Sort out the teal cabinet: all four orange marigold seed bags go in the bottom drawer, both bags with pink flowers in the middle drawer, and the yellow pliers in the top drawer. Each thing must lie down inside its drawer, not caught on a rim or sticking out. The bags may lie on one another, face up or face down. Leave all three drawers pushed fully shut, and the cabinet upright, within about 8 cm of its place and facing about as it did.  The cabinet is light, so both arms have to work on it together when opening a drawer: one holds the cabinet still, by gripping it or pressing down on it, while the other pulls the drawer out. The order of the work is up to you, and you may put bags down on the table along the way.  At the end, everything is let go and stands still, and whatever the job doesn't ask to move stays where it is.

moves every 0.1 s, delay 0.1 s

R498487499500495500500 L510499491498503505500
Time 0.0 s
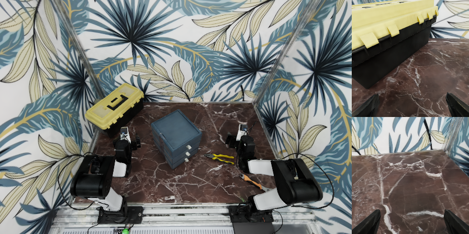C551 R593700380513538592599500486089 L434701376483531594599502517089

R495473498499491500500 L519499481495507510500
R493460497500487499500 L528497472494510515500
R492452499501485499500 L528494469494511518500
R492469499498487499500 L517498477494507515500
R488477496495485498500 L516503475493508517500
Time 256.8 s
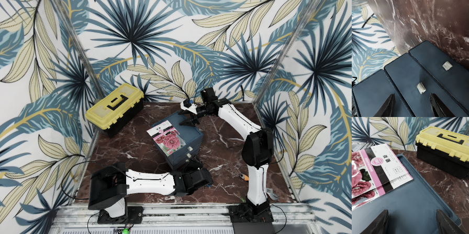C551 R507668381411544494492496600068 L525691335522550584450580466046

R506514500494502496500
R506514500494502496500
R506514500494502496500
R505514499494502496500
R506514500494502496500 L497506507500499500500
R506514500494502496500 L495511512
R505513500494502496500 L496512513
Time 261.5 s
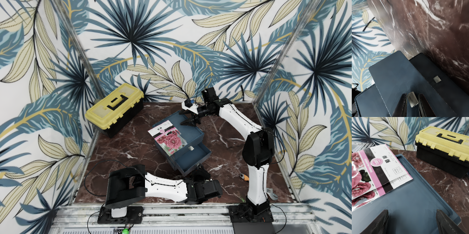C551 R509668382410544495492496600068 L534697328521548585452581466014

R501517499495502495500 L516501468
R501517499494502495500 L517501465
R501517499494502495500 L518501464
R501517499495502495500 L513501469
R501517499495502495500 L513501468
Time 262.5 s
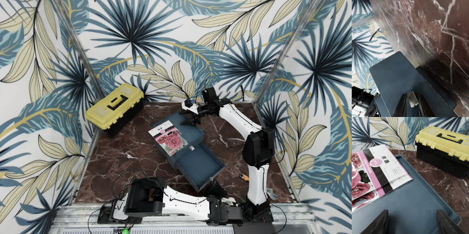C551 R509668382410544495492496600068 L549697310522548585452581466014

R501517499495502495500 L495501491500499500523
R501517499495502495500 L495501491500499500523
R500517499495502495500 L495501492500499500519
R501517499495502495500 L498497496
R501517499495502495500 L499494502502498498500
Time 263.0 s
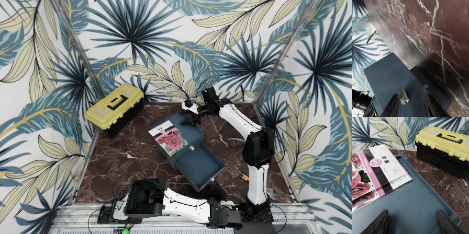C551 R509668382410544495492496600068 L547699307521551583449578465035

R501517499495502495500 L500494504503498498500
R500517499495502495500 L499481496501500498508
R501517499495502495500 L498468488499501498508
R501517499495502495500 L499469488
R500517499495502495500 L492461489492505497500
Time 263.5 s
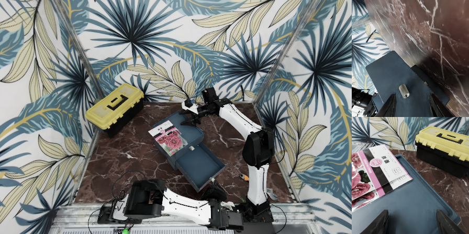C551 R509668382410544495492496600068 L547696305521552583449578464043

R501517499495502495500 L484457493485508496500
R501517499495502495500 L476452494480511495500
R500517499495502495500 L471453493478514494500
R501517499495502495500 L477473496484511498500
R501517499495502495500 L474486495487512498500
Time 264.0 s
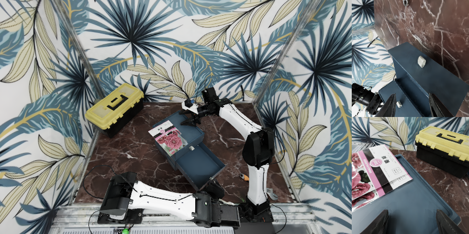C551 R509668382410544495492496600068 L541679303532563571453576454043

R501517499495502495500 L472493494488514497500
R501517499495502495500 L463493496490514494496
R501517499495502495500 L464482498491513487500
R501517499495502495500 L468480498493513483500
R500517499495502495500 L470484498494513483500
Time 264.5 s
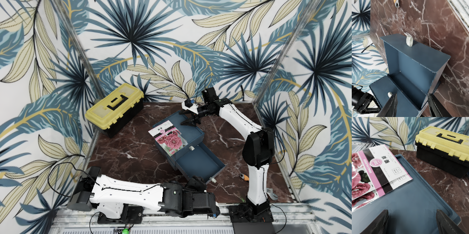C551 R509668382410544495492496600068 L527677302541570559450571450040

R500517499495502495500 L471487498495513484500
R501517499495502495500 L472487498495513484500
R501517499495502495500 L472486498495513483500
R500517499495502495500 L471486497496513483500
R501517499495502495500 L471486496497513483500
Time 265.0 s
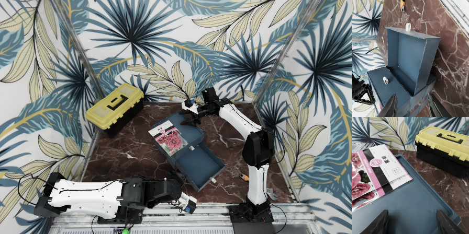C551 R509668382410544495492496600068 L508673304559564549460576448040

R501517499495502495500 L471487495498514484500
R500517499495502495500 L474489497499513486500
R500517499495502495500 L477492497501513489500
R501517499495502495500 L483495497503513491500
R501517499495502495500 L486498496505513493500
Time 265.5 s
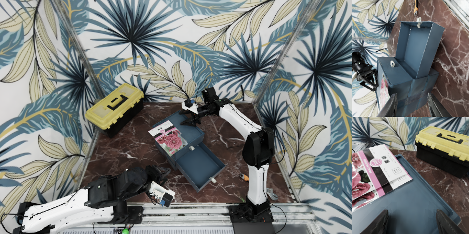C551 R509668382410544495492496600068 L493667308572552545474581448040

R501517499495502495500 L489496496507513493500
R501517499495502495500 L491494496508512493500
R501517499495502495500 L493494498509511493500
R501517499495502495500 L494494498510511494500
R500517499495502495500 L495493499512510494500
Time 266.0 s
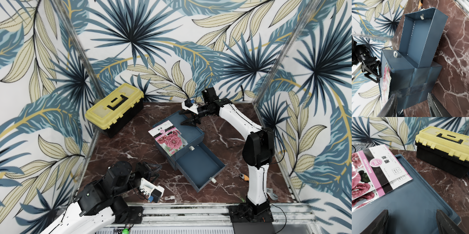C551 R509668382410544495492496600068 L485668312575546548479585451040

R501517499495502495500 L496492500513510494500
R500517499495502495500 L497491502515509494500
R500517499495502495500 L496490506517508494500
R500517499495502495500 L495488510521507494500
R501517499495502495500 L494485514524506494500
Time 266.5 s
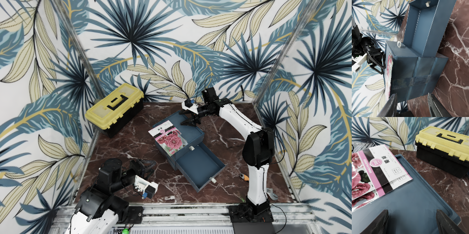C551 R509668382410544495492496600068 L478668317574540554484589457040

R500517499495502495500 L493483516527505494500
R500517499495502495500 L494481516528505495500
R501517499495502495500 L498481510525507496500
R501517499495502495500 L501481509524507497500
R501517499495502495500 L502482508523507498500
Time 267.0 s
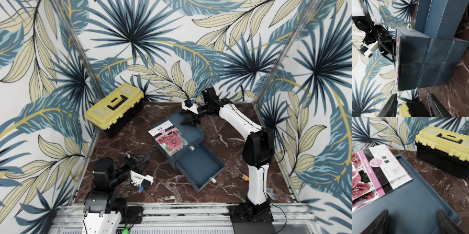C551 R509668382410544495492496600068 L472668326572525565491596472040

R500517499495502495500 L500485509520505499500
R500517499495502495500 L501486509517504500500
R501517499495502495500 L503488508514504501500
R501517499495502495500 L504491507511504501500
R500517499495502495500 L504493507510504501500
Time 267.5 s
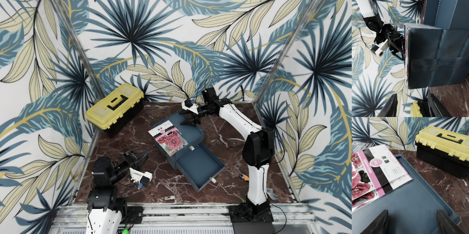C551 R509668382410544495492496600068 L471666331573516567493599484040

R500517499495502495500 L504494507509503501500
R501517499495502495500 L504495507509503500500
R501517499495502495500 L503495503509503500500
R500517499495502495500 L502495501508502500500
R500517499495502495500 L502494499507502501500
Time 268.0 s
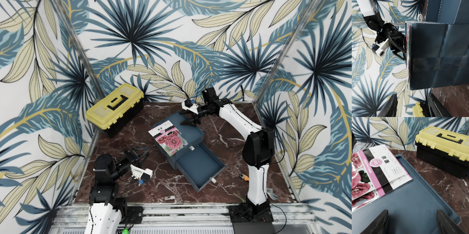C551 R509668382410544495492496600068 L472665334573514567493599487040

R501517499495502495500 L502494498507503501500
R501517499495502495500 L502495498506502501500
R500517499495502495500 L502495498506502501500
R500517499495502495500 L503496497506503501500
R501517499495502495500 L502497497505502501500
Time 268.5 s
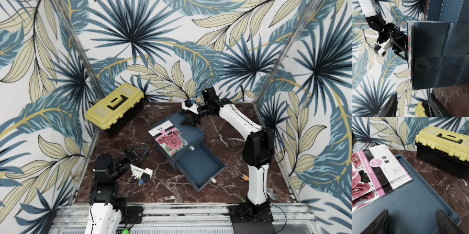C551 R509668382410544495492496600068 L472665334573513567493599489040

R501517499495502495500 L502498497503502501500
R500517499495502495500 L501498498
R500517499495502495500
R501517499495502495500
R500517499495502495500
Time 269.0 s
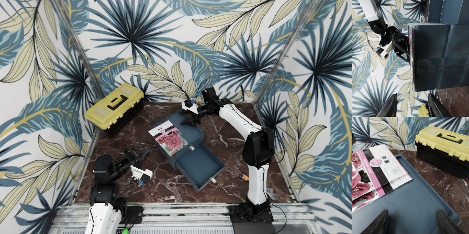C551 R509668382410544495492496600068 L472664333575511565492599493040

R501517499495502495500
R501517499495502495500 L506501506500501500500
R500517499495502495500 L512502512
R500517499495502495500 L516504518499502500500
R501517499495502495500 L515504523499500499500
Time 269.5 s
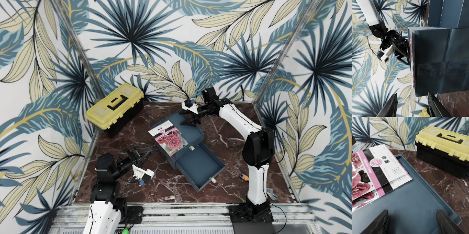C551 R509668382410544495492496600068 L475664334577510563491599494040

R501517499495502495500 L512502524501498499500
R501517499495502495500 L513498522502498498500
R501517499495502495500 L512495520503497498494
R501517499495502495500 L512495519503496498494
R500517499495502495500 L510494518503496498495
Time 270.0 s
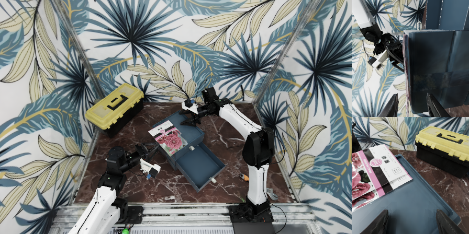C551 R509668382410544495492496600068 L483668341580513558490599492036

R500517499495502495500 L509492517502495498500
R501517499495502495500 L506491515502495498500
R501517499495502495500 L503488512503495498500
R501517499495502495500 L502487512503496497500
R500517499495502495500 L503486512503496497500
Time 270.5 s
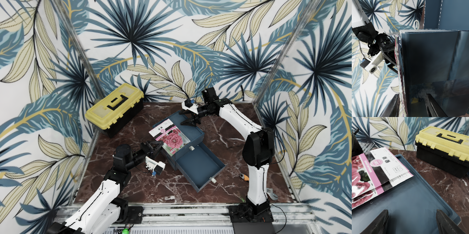C551 R509668382410544495492496600068 L487670344579514559489599491033

R500517499495502495500 L505488512502497497500
R501517499495502495500 L506488512502497498500
R501517499495502495500 L505488511502497498500
R500517499495502495500 L502488509502497498500
R500517499495502495500 L500488507502497497500
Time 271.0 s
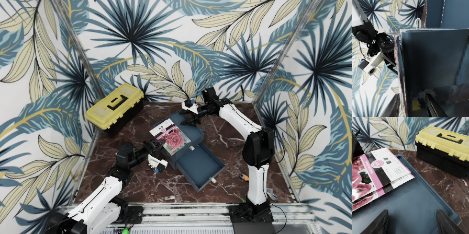C551 R509668382410544495492496600068 L489671346579514559489599491033

R501517499495502495500 L499489506501497498467
R501517499495502495500 L499490506501497498467
R501517499495502495500 L499495505499497499488
R500517499495502495500 L499506503496498500500
R501517499495502495500 L499503502497499500500
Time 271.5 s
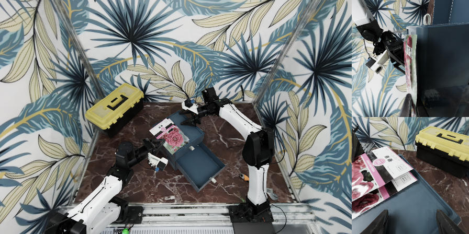C551 R509668382410544495492496600068 L489667348579510561491599495002

R501517499495502495500 L499502502
R500517499495502495500 L499502501
R501517499495502495500
R501517499495502495500
R500517499495502495500
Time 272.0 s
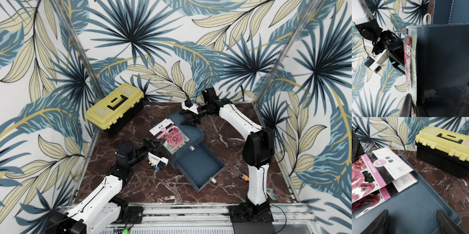C551 R509668382410544495492496600068 L489667348579511561492599493002

R500517499495502495500 L500502500
R501517499495502495500
R501517499495502495500
R500517499495502495500 L499502501
R501517499495502495500
R501517499495502495500
R501517499495502495500
R500517499495502495500
R501517499495502495500
R501517499495502495500 L497501497500499500507
R500517499495502495500 L493501495
R500517499495502495500 L491502493
R501517499495502495500 L491502491
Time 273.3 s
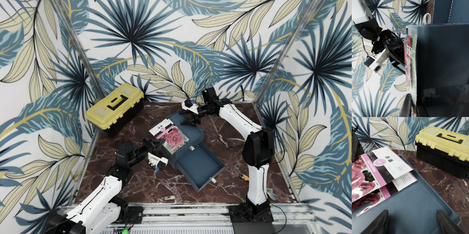C551 R509668382410544495492496600068 L488667348578512562491599492003

R501517499495502495500 L492502491
R501517499495502495500 L493502490
R501517499495502495500 L494503489500503499500
R501517499495502495500 L495503489500504499500
R501517499495502495500 L497503491500504499500
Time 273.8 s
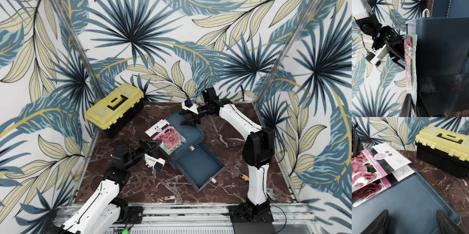C551 R509668382410544495492496600068 L484667346576512564491599492003

R501517499495502495500 L500504492500504500500
R501517499495502495500 L501504493501503500500
R500517499495502495500 L502504494501503500500
R501517499495502495500 L502504494500503499500
R501517499495502495500 L502504494500503499500
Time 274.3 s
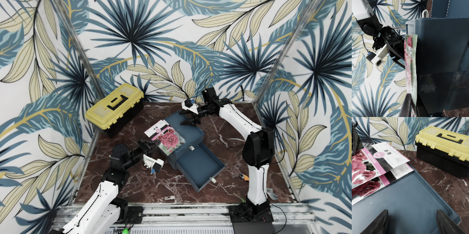C551 R509668382410544495492496600068 L484667346576512563491599492003

R501517499495502495500 L502503494
R501517499495502495500 L502503495
R500517499495502495500 L502502497
R500517499495502495500 L501501498
R501517499495502495500
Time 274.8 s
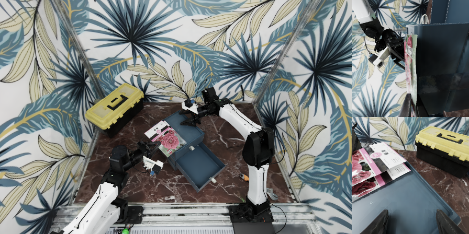C551 R509668382410544495492496600068 L484667344578510562492599493003

R501517499495502495500
R501517499495502495500
R500517499495502495500
R500517499495502495500 L501494501
R501517499495502495500 L502488501
R501517499495502495500 L506482501
R501517499495502495500 L509476501
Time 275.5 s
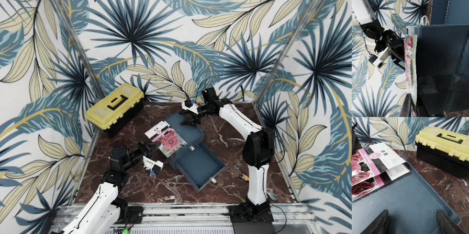C551 R509668382410544495492496600068 L484667344578511561492599493003

R500517499495502495500 L507477502
R501517499495502495500 L503479504503497500500
R501517499495502495500 L501481504505498499500
R500517499495502495500 L501481503505498499500
R501517499495502495500 L501481503506499499500
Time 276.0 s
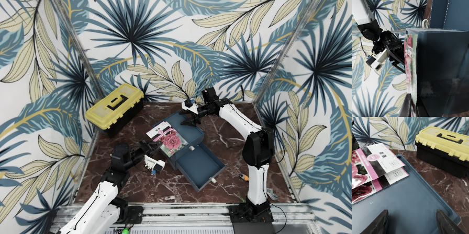C551 R509668382410544495492496600068 L486666343578515560491599488003

R501517499495502495500 L501480503506499499500
R500517499495502495500 L500482504505499499500
R501517499495502495500 L500485503505499499500
R501517499495502495500 L499492502503499499500
R500517499495502495500 L499497501
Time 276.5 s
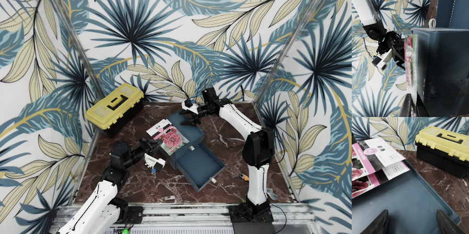C551 R509668382410544495492496600068 L486662344578512561491599491003

R500517499495502495500 L499497501
R501517499495502495500 L500498501
R501517499495502495500 L500498501
R501517499495502495500
R501517499495502495500
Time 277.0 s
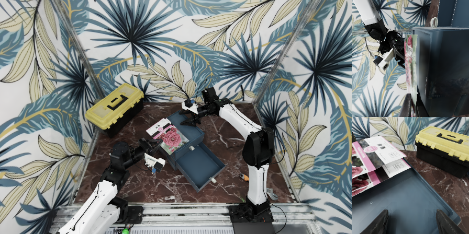C551 R509668382410544495492496600068 L486661344578511561492599493003

R500517499495502495500
R501517499495502495500
R500517499495502495500
R500517499495502495500
R501517499495502495500 L510499490498499501500
R501517499495502495500 L520497481496499501500
R501517499495502495500 L527495474495499501500
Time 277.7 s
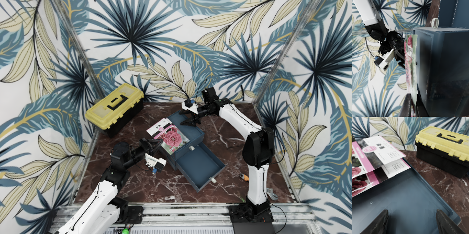C551 R509668382410544495492496600068 L489661343579511561491599493003

R500517499495502495500 L523493477494496501500
R500517499495502495500 L520496482493493502500
R501517499495502495500 L518498484492491503500
R501517499495502495500 L518499485492490503500
R501517499495502495500 L517499485492490503500
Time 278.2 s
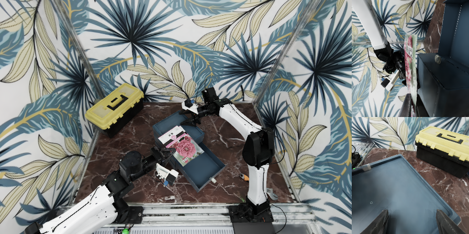C551 R509668382410544495492496600068 L502656329582513556491599489003

R501517499495502495500 L518498486493490503500
R500517499495502495500 L519497485493490503500
R501517499495502495500 L521497484493490502500
R501517499495502495500 L522496483492490501500
R501517499495502495500 L515497490494490500500
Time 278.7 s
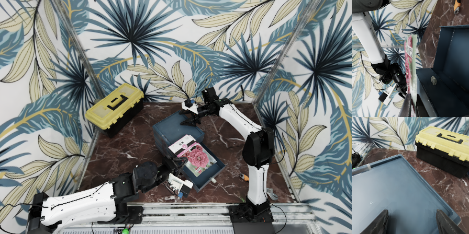C551 R509668382410544495492496600068 L514655317581521556489597480003

R500517499495502495500 L516502491491490497500
R501517499495502495500 L519508490487491494500
R501517499495502495500 L518510493485493490500
R501517499495502495500 L517509496485495487500
R500517499495502495500 L510508502486495485500
